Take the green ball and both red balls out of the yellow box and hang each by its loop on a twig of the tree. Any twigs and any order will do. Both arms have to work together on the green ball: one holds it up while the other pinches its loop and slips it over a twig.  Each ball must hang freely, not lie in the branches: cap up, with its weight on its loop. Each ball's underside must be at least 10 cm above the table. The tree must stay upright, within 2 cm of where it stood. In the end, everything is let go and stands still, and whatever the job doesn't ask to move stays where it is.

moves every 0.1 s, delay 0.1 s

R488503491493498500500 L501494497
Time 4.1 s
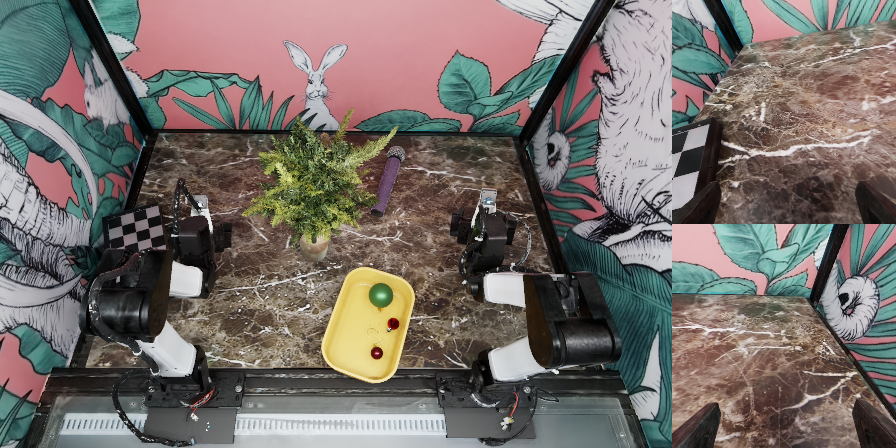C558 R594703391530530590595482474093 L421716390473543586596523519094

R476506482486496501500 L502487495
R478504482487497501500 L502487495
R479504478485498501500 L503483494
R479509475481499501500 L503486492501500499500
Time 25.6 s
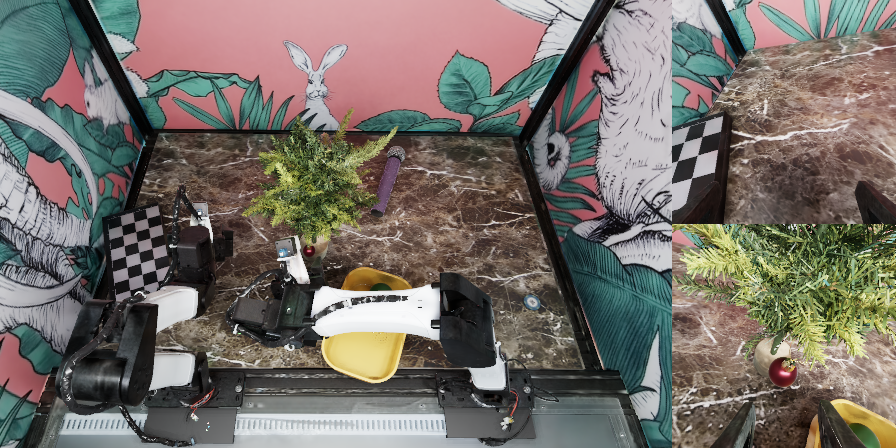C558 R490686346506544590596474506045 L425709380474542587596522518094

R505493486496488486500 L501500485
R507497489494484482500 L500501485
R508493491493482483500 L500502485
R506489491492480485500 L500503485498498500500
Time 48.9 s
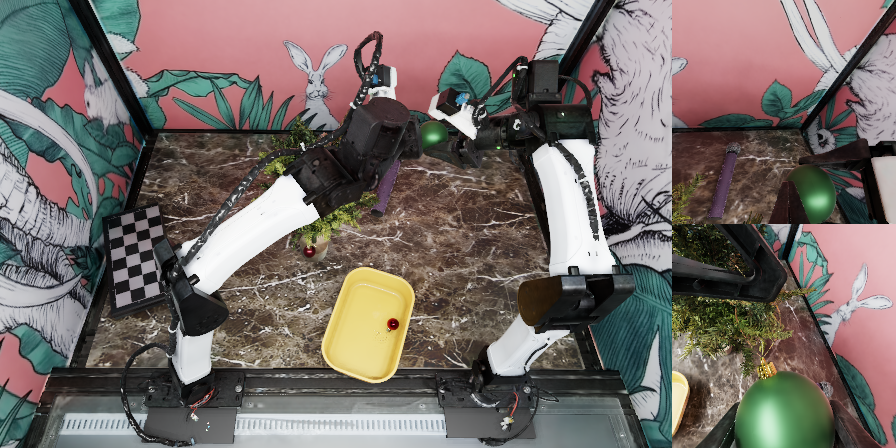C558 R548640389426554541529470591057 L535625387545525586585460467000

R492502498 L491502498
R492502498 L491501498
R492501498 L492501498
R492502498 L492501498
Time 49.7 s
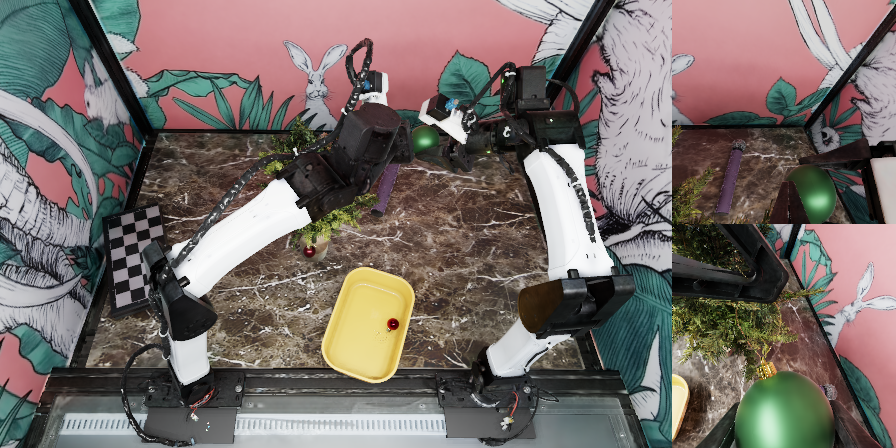C558 R545642388426554540528471591057 L532627386545525586586460467000

R493502499 L492501498
R493502499 L492501498
R493502498 L492502498
R494500498 L493500498
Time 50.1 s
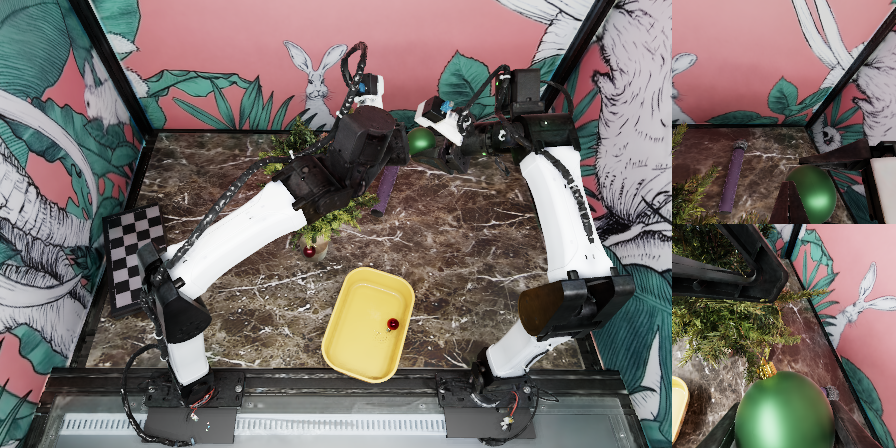C558 R543644388426554540528471591057 L531628386545525586586460467000

R495499499 L495498498
R497498499 L496497498
R497498499 L496498498
R497499498 L496498498
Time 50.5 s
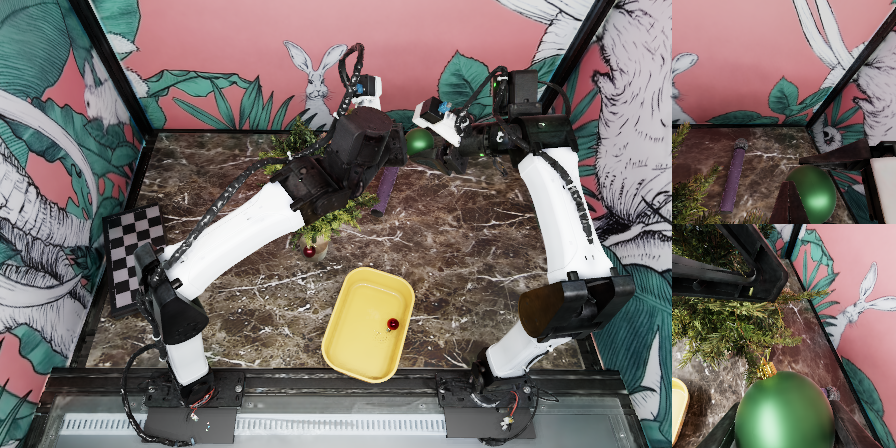C558 R542644388426554540528471591057 L530629386545525586586460467000

R497499498 L497498498
R498499499 L498499498
hold
hold
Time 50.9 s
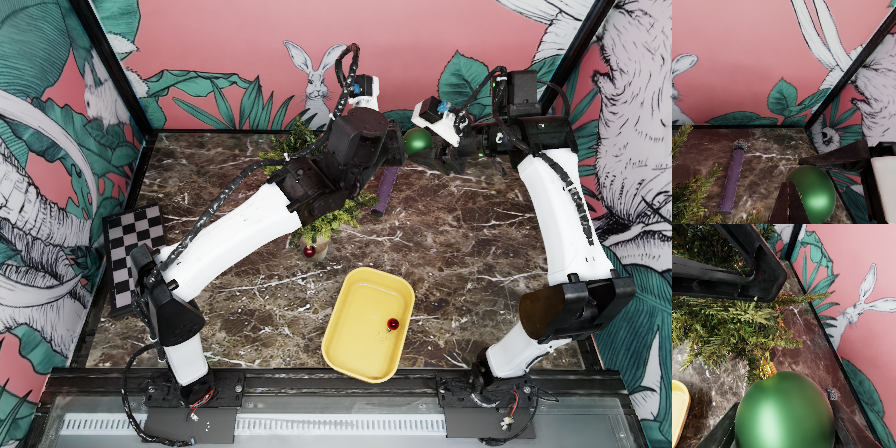C558 R542643388426554541529471591057 L529628386545524586585459467001

hold
hold
R498503500 L497502500
R495505500 L495504499
R493506499 L493506499
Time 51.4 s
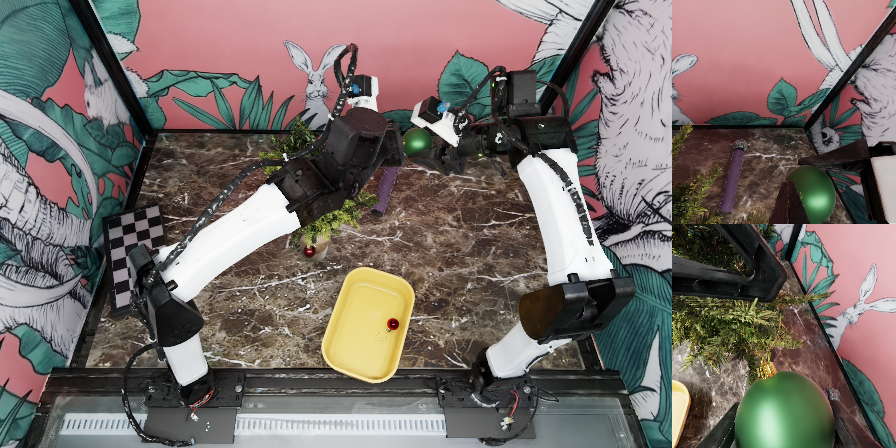C558 R541644388426554540529471591057 L529628386545524586585459467000

R493506499 L492505499
R496502500 L495502499
L498500500
L500498500501501500514
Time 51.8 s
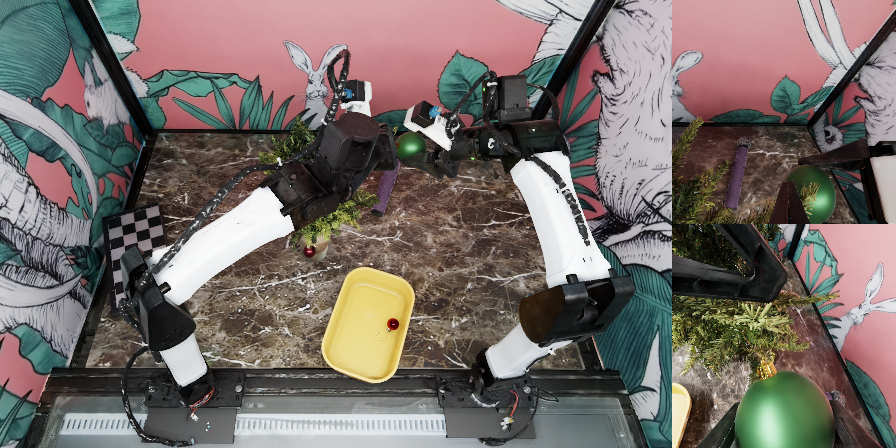C558 R539646387426554540528471592057 L526630386545525586585459467000

L501499500501500500510
L500499500501500500506
L498499500
L498498500
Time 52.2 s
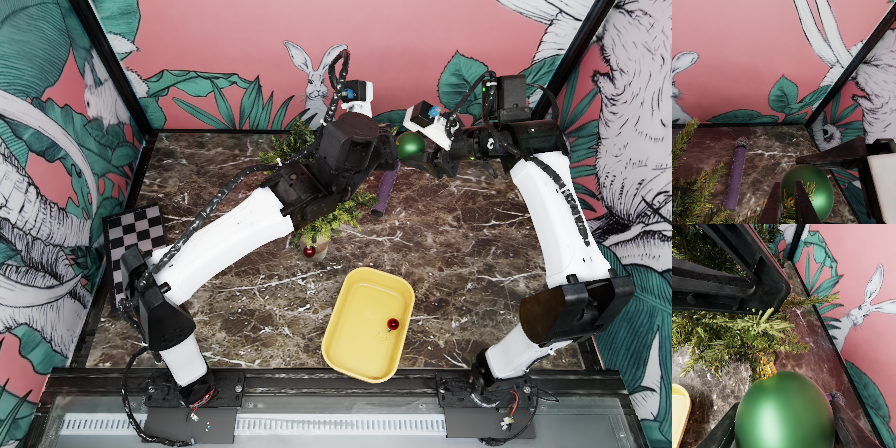C558 R539645387426554540528471591057 L527630386547524585585460465010

L498498500
L498497500
L496496496
L494495491
R501503500 L492495488
R502504500 L492497489
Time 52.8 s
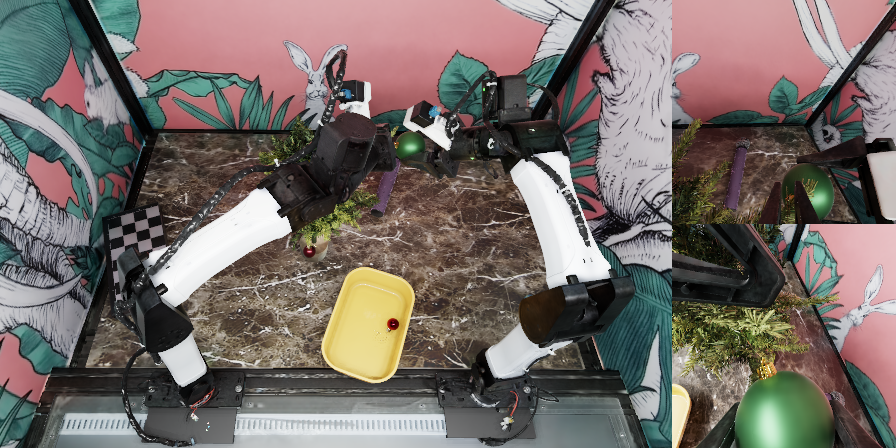C558 R539645387426554540528471591057 L526629385547524585585460465010

R502505501 L495500490
R503504502 L497503491
R504504502 L498505492
R504504502 L497505492
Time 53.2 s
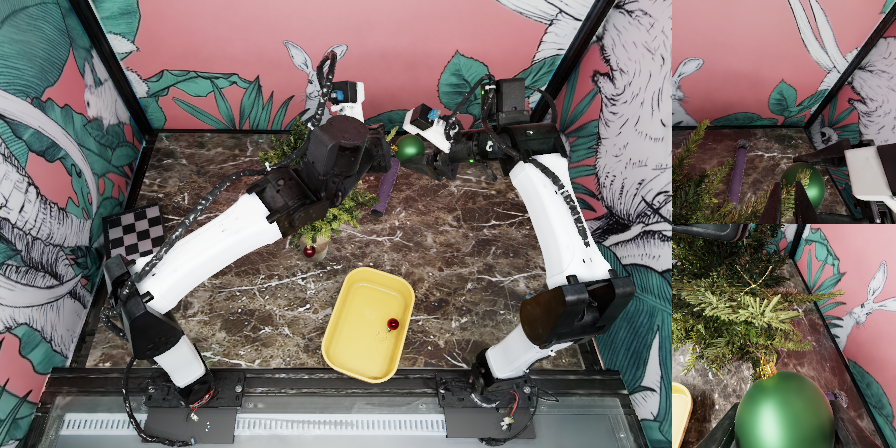C558 R539647387426554539528472592057 L524627382547522586584459465010

R503502502 L497505493
R502500502 L498506495
R502499502 L499507497498499502500
R502499502502500500523 L500509498497499502500
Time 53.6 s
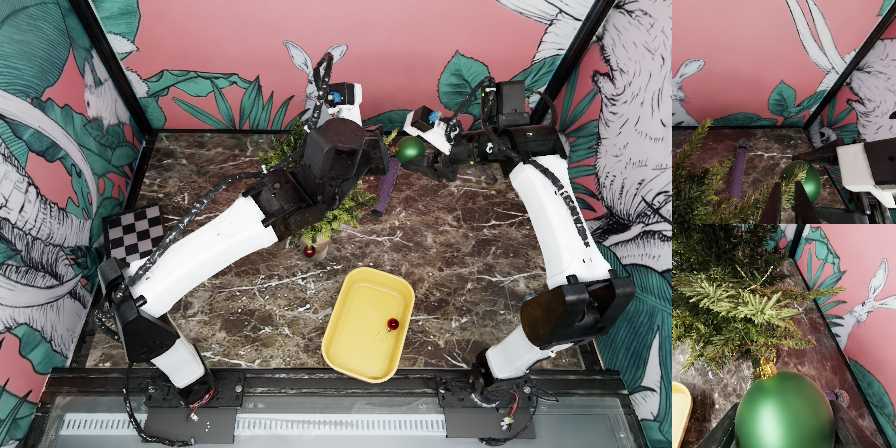C558 R539648387426554539528472592057 L523626380547521586584459464010

R502500501502500500523 L501509498497499502500
R501500501501500500515 L501509498497499502500
L501508499
L501506500
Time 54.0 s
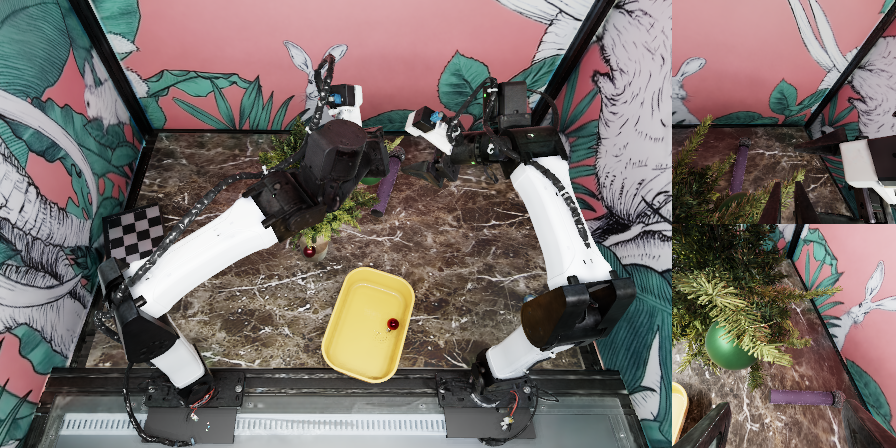C558 R540648387426554540528471591078 L523627379546523586585460465010

L501504501
L501503501
L502501501
L502501501
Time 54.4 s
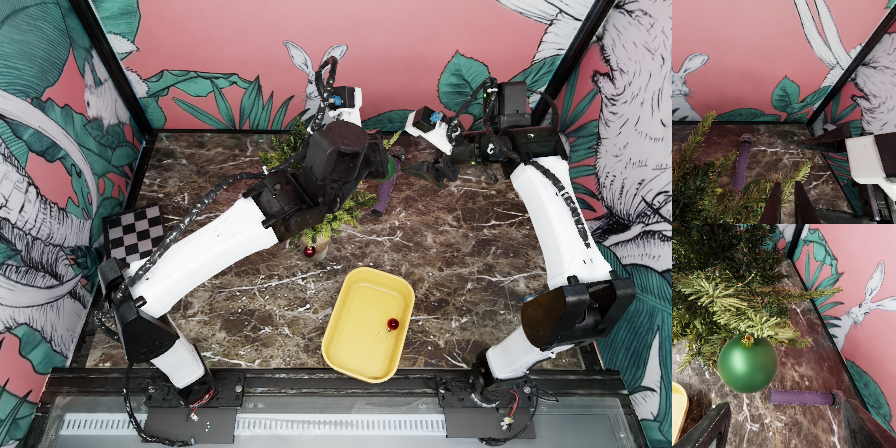C558 R540648387426553540528471591078 L522628379545524586585460466010

L502500501
hold
hold
hold
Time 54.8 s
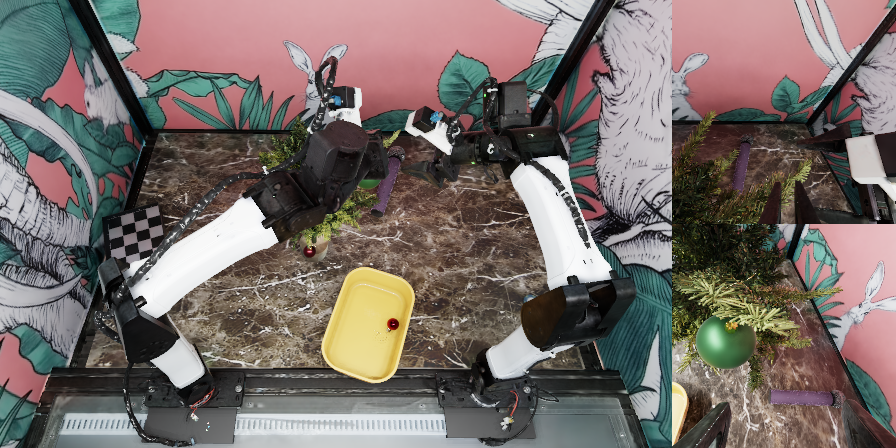C558 R540648387426553540528471591078 L522628379545524586585460466010

hold
hold
hold
L500498500
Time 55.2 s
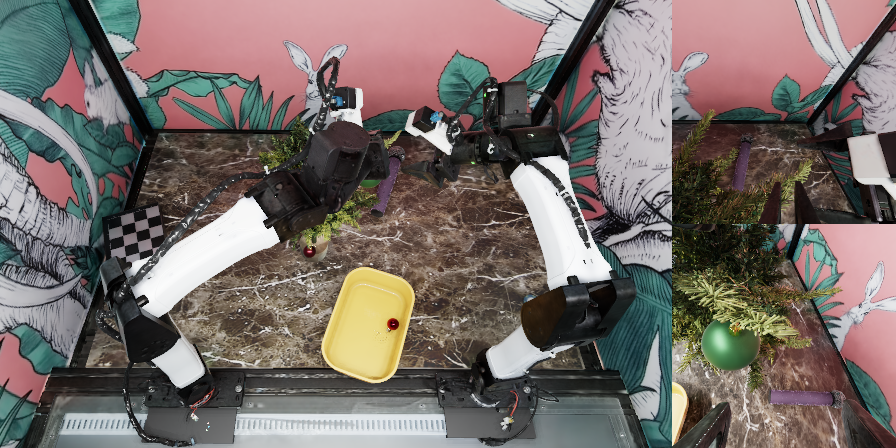C558 R540648387426553540528470591078 L523629380545525586585460467010

hold
R510495495 L493495487
R519489490 L487492474
R517490490 L486492475
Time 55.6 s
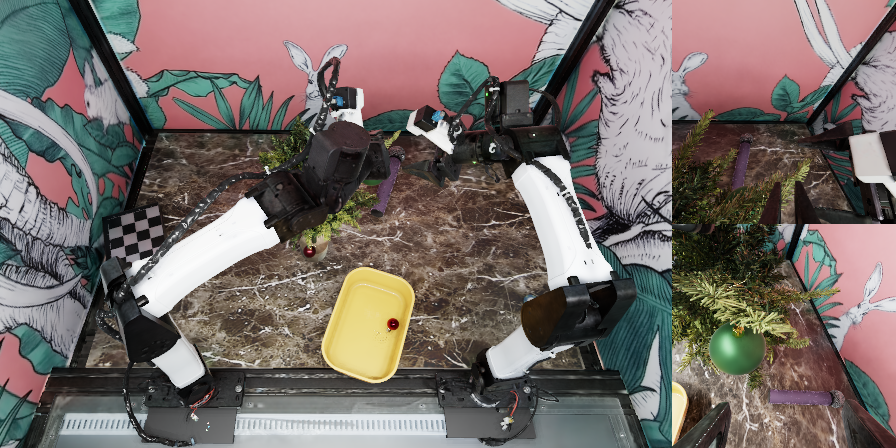C558 R542646387426553541529470591078 L524628377546525585585460466010

R517488485 L487492469500507503500
R518487480498498500500 L491493467499513506500
R514490482 L500504461498519511500
R508495486 L508511456498523514500
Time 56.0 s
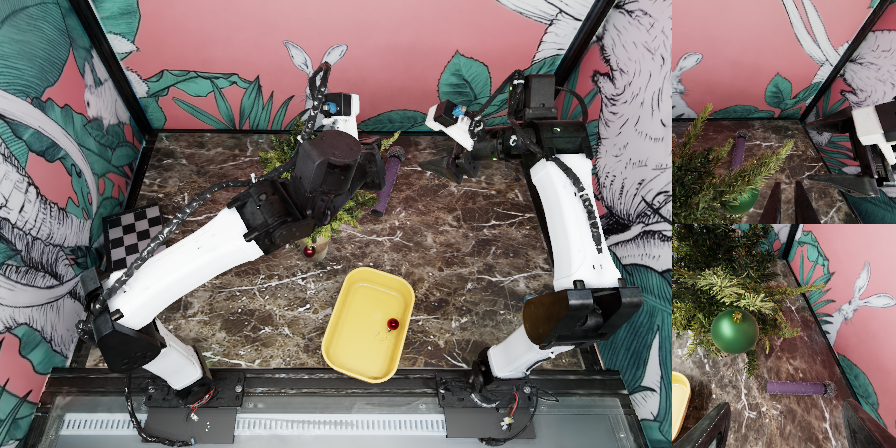C558 R548642385426553543530469590078 L521624370551525583583460461010

R499502489497497500500 L513520456498524516505
R497502491498498500500 L514526458498525516505
R497501493 L512533463497524517507
R497501494 L511539466497524517500
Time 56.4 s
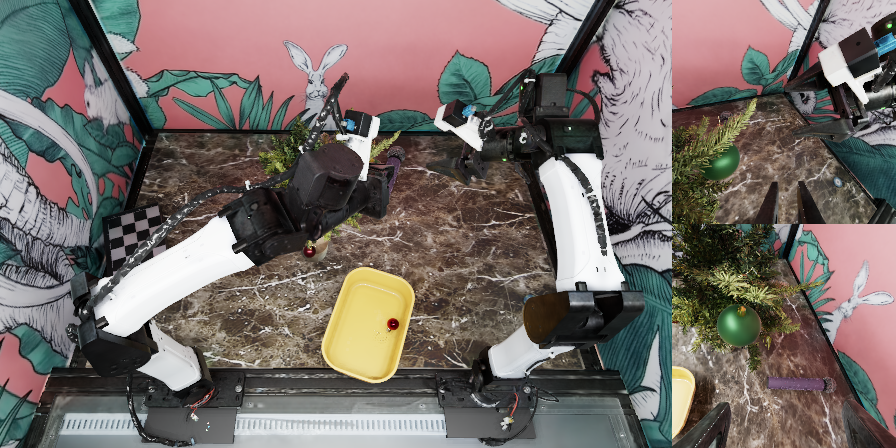C558 R550641384426553542530470591078 L527630357565535567576470442016

R498501495 L506530475498518513500
R498501495 L506533476498518513500
R498501496 L506534476499519513500
R499502498 L505530480499516511500
